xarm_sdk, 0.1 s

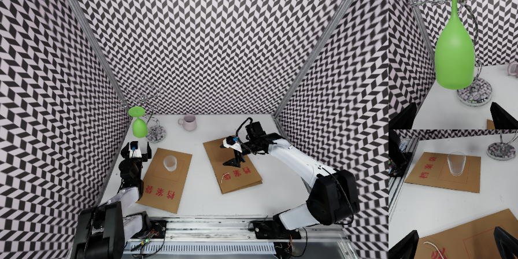R 293 -76 176, -1 84 -54, 100 0 -3, 93. L 355 370 179, 99 16 -3, 15 -97 -20, 93. Camera -42 66 798, 63 1 -78, 0 -100 -1
right.set_servo_cartesian([293.3, -76.4, 176.0, -177.3, -57.5, 87.7])
right.set_gripper_position(844)
left.set_servo_cartesian([354.5, 370.3, 178.7, -98.7, -78.5, -72.1])
left.set_gripper_position(844)

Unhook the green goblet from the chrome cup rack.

right.set_servo_cartesian([293.5, -76.6, 175.9, -177.3, -57.5, 87.7])
right.set_gripper_position(850)
left.set_servo_cartesian([353.6, 368.6, 202.5, -73.0, -77.9, -97.6])
left.set_gripper_position(847)
